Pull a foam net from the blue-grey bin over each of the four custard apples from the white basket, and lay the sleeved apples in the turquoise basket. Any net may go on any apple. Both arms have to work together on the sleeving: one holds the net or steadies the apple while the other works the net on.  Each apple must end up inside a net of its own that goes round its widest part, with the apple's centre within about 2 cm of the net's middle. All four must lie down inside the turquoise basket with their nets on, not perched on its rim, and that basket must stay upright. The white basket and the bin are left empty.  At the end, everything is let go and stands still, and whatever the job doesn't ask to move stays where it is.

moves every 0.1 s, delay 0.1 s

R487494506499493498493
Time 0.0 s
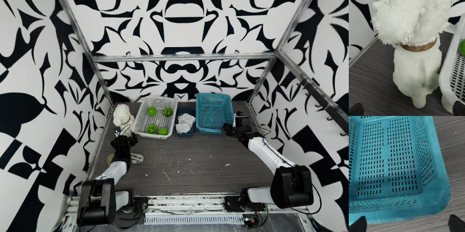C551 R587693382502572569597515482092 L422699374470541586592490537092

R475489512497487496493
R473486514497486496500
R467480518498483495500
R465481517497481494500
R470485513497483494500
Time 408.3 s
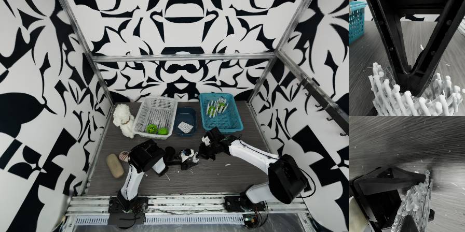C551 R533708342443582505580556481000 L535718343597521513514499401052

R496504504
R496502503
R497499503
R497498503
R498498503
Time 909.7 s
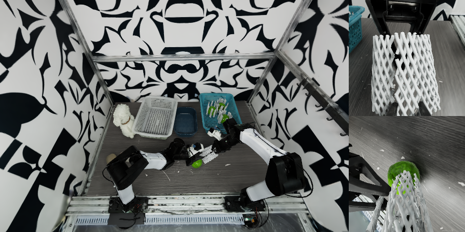C551 R551699344441581492574557535000 L542702341592536513514499401019

R499502498
R500502499
hold
hold
hold
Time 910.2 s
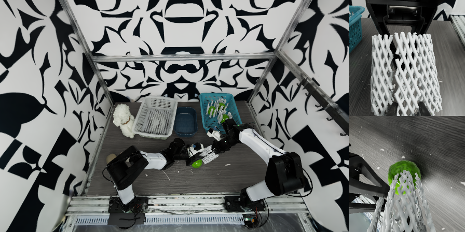C551 R551699344442581491574558534001 L542702341592536513514499401019

hold
R500500500500499499514
R500500500500500499509
R500500500500500500507
hold
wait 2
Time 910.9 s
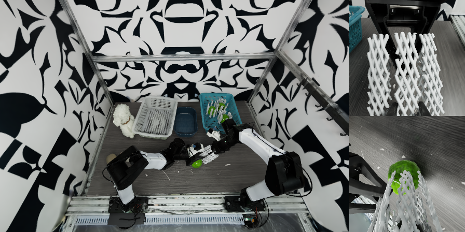C551 R550699344442581490574558534009 L542702341592536513514499401019

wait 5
L500499500500500500540
L500500500500500500540
L500501500500500501540
L500500500500500501530
R499498499 L500501500500500501521
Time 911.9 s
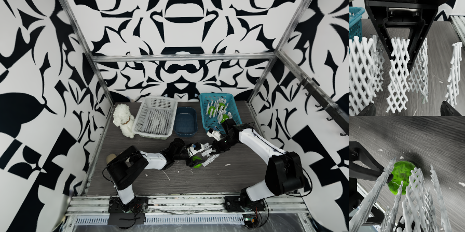C551 R551700344443581491575557534009 L542702341592536513514500401084

R499498499 L500501500500500500506
R499498499
R499498499
hold
hold
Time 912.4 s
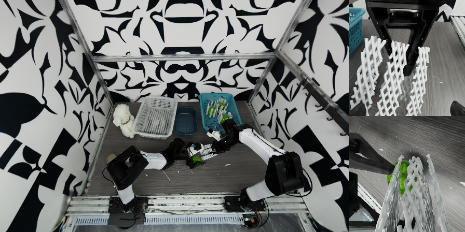C551 R551699344442581490575558534009 L542702341593535513514500401087

hold
L490499499
L480497497
L477510495500500498500
L477525495500501495500
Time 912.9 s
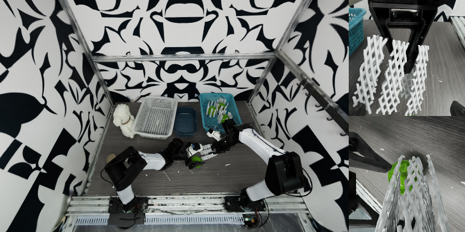C551 R551699344442581490574558533009 L538701341593534514515500401087

L484539495500502493500
L489543495500502492500
L494525497501502492500
R494498500501501496500 L499513499503501492500
R489497499500502493500 L503507502504501492500
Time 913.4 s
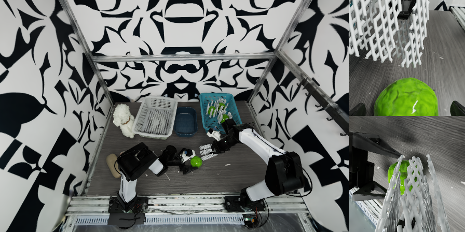C551 R550700343442581489575557534009 L534716340595529514515499401087

R490496500501502492500 L502511501502501495500
R491494504502504491500 L501517499
R494495506502505491500 L502513499
R494495505502505491500 L502514500
R495496504502505492500 L502514499
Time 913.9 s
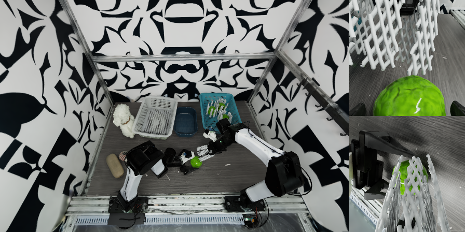C551 R545698342449585489579552533009 L534721340595527514515500401087

R496497504501505492500 L502509500
R495497504501505491500 L502506499
R494496505502505491500 L501504499
R494497505502505491500 L501505499
R497500505501505492500 L500506499
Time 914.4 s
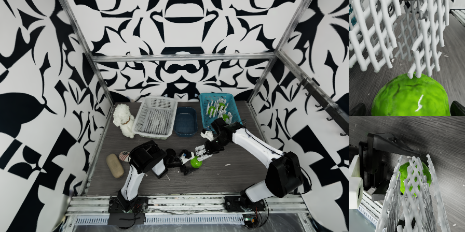C551 R542697341454588491583546532009 L535721340596525515515501401087

R500501505501504494500 L501507498
R502502506501504495500 L500506498
R501502506501503496500 L500504498
R501502506501502496500
R500502505501502497500
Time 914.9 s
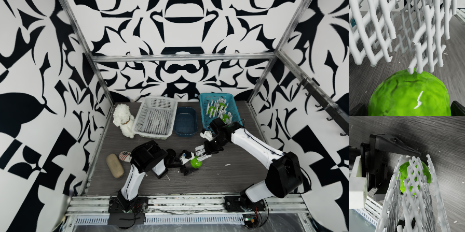C551 R542697342457590491585544530009 L535723340596526514514499401087

R500502505501501497500
R500501503
R500500503
hold
hold
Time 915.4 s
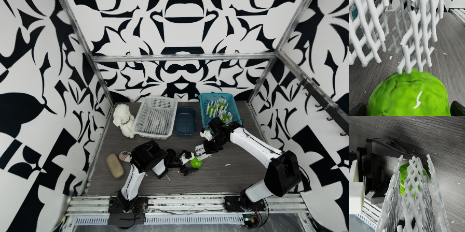C551 R542697343459591493586541529009 L535723340596526513514499401087

hold
hold
R511500498501500493500 L500500501500500500471
R521499496502500486500 L500500501500500500471
R529504493503501480500 L500500500500500500484
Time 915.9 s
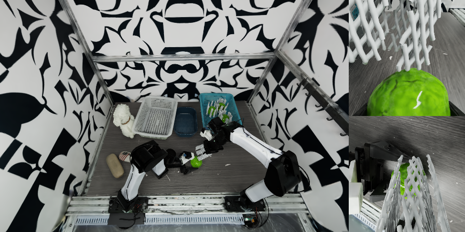C551 R545697343465594494589535530009 L535723340596526513514499401067

R533508490503500478500 L500500500500500500491
R533514487503500478500 L500500500500500500491
R533518486503501478500 L500500500500500500491
R530523484503501480500
R528524486503502482500
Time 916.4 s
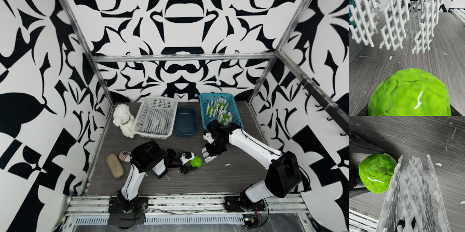C551 R553702340487599496594513531009 L535723340596526513514499401067

R520522491503502488500
R513520497503502493500
R507519500504501497500
R505520501503501498500
R504518499
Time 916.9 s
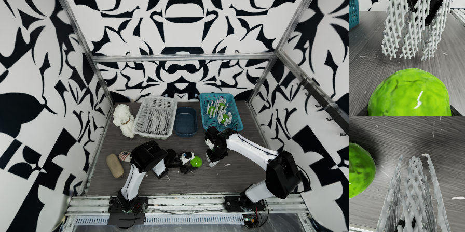C551 R557710337497600498595503531009 L535723340596526513514499401067

R503515500
R502512502
R502511503
R502510504
R502508506
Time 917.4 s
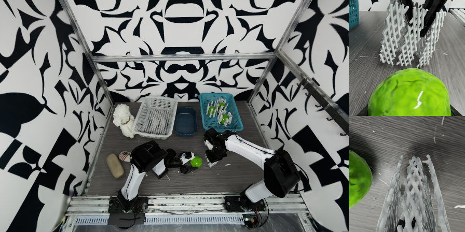C551 R556713339497600499595503530009 L535723340596526513514499401067

R502507507
R502506508
R502506506
R502506507
R502507507
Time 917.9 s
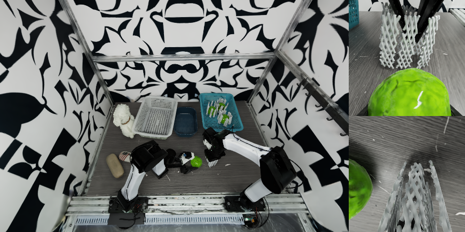C551 R555715341497600499595503530009 L535723340596526513514499401067

R503507506
R504506504
R505504502
R505504501
R505504501
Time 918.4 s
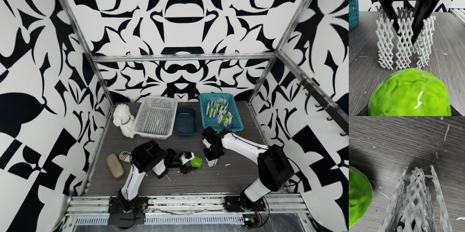C551 R555716343497600499595503530009 L535723340596526513514499401067

R505503500
R503503500
R502502499
R502502498
R502502498
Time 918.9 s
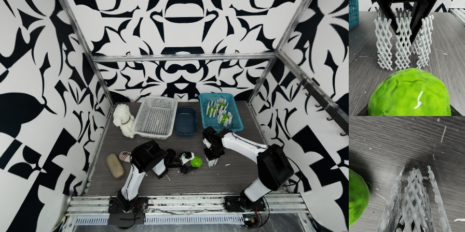C551 R555716343498600500595502531009 L535723340596526513514499401067

R502502498
R501502498
R501502498
R501501498
R501501498
R501501497
R501501498
R500501498
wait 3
R500489498
R500478498
R499467498499500502500
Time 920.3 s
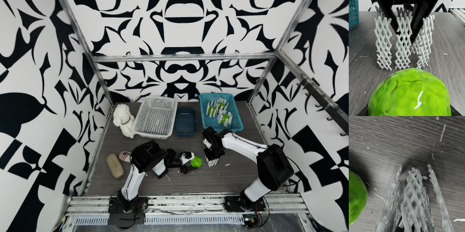C551 R557715342500600497595501531009 L535723340596526513514499401067

R495457502501500505500
R488454504502500513500
R483455502501500520500
R477459500499499525500
R472460500499498527500
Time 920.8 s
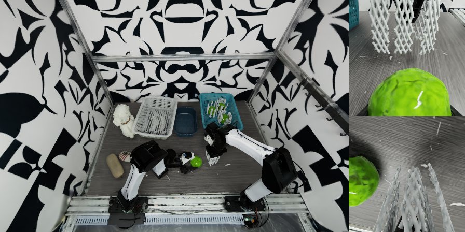C551 R554705342486599494595515528009 L535723340596526513514499401067

R469468501500498525500
R470474502501498521500
R472479503503498518500
R477481506504498514500
R480483507505499512500
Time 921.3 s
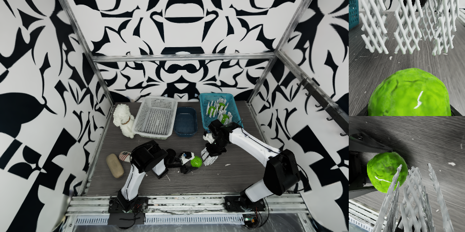C551 R548702340471595489591531527009 L535723340596526513514499401067

R481485507505499511500
R481486507505499511500
R481487506504500511500
R481488505503500510500
R484489503503500508500
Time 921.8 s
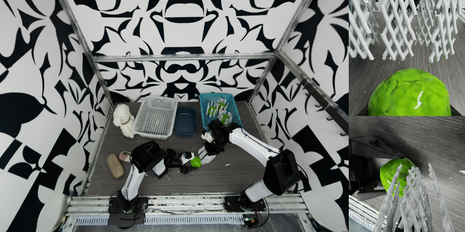C551 R545701342464593490589537528009 L535723340596526513514499401067

R487489503503500507500
R489490502503499506500
R490490502503499505500
R490490502503499505500
R490490502503499505500
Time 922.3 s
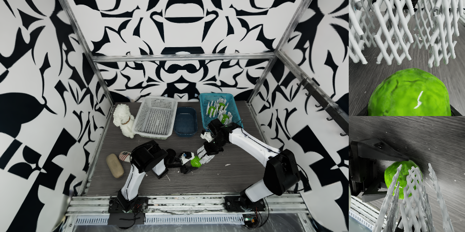C551 R544700342462592491588539528009 L535723340596526513514499401067

R491490502503500505500
R494491503503500504500
R496493502502500502500
R498495502
R499497502
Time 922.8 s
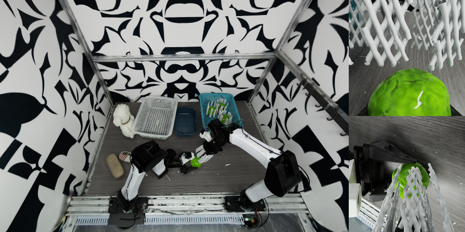C551 R542699342459591492586541529009 L535723340596526513514499401067

R500497502
R500498502
hold
hold
hold
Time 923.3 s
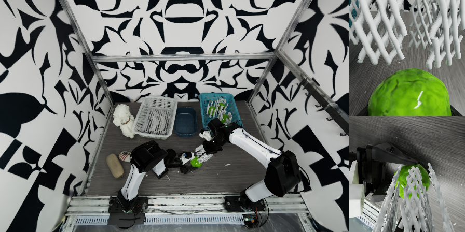C551 R541698342459591493586542529009 L535723340596526513514499401067

hold
hold
hold
hold
hold
R500503500498498500518
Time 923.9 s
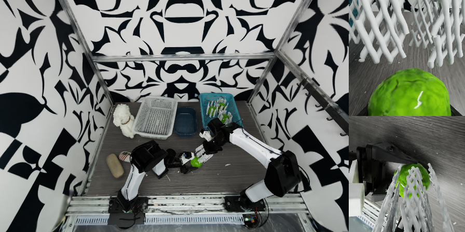C551 R541698342459591492586542529009 L535723340596526513514499401067

R500504499496496500518
R500506498495494499511
R500508496494493499500
R501507495495494500500
R501505496496496500500
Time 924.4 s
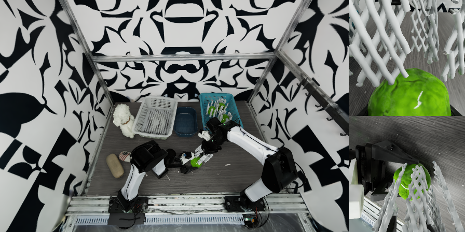C551 R541699342460591487585542531027 L535723340596526513514499401067

R501503497498497501500
R501502498
R501502499
R501502499
R501503499
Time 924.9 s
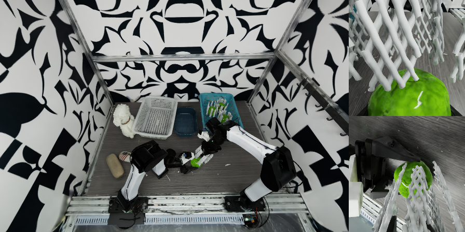C551 R541699342460590485584543533027 L535723340596526513514499401067

R501503499
R501502499
R501502499
hold
hold
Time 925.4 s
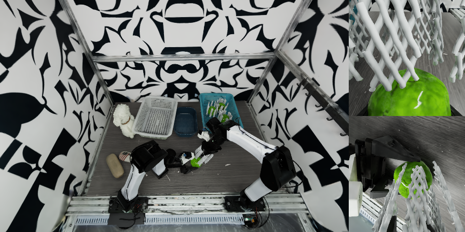C551 R541700342460590485583543534027 L535723340596526513514499401067

hold
R500504498500498500500
R499507497501495500500
R498509497500500499500
R497509497498505499500
R496508498496510498500
R495506500495512498500
R494506499495514498500
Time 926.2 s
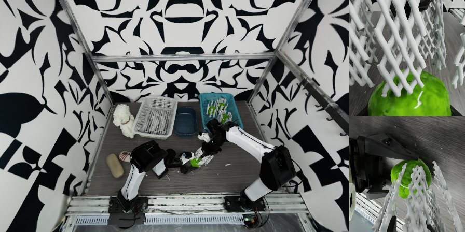C551 R541702341460590484586543526027 L535723340596526513514499401067

R494507498494514498500
R493508497494515498500
R493507498494515498500
R493507498494515497500
R493507499494515497500
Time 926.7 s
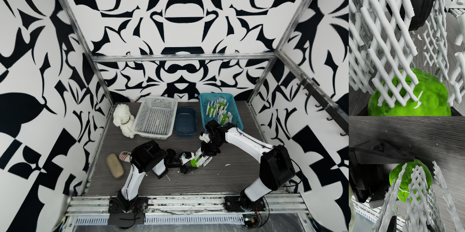C551 R540704341460590484590542508027 L535723340596526513514499401067

R494506499495511498500
R496505499497507498500
R497505498498504499500
R497504498
R497504498
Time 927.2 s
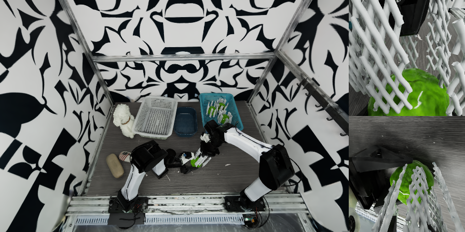C551 R539704341459590484591541501027 L535723340596526513514499401067

R497504497
R498504497
R499503498
hold
hold
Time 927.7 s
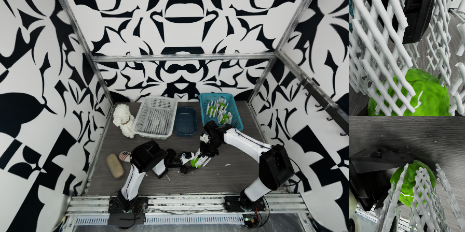C551 R539705341459590484591541499027 L535723340596526513514499401067

hold
R499500499499501499505
R498499499499503499505
R497501500497507498500
R497502502496510498500
R497503502495513498500
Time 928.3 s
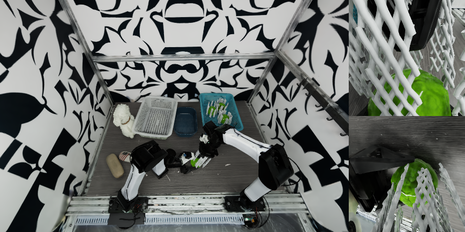C551 R537706340460590483592540494031 L535723340596526513514499401067

R497503503495514498500
R497503502495514498500
R497504502495514498500
R498505502495514497500
R498505502495515497500
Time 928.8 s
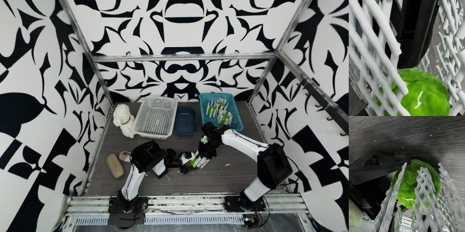C551 R536708340459590484590536475032 L535723340596526513514499401067

R499503502497511498500
R500502503498507499500
R500500503500504499500
R500500503
R500500503
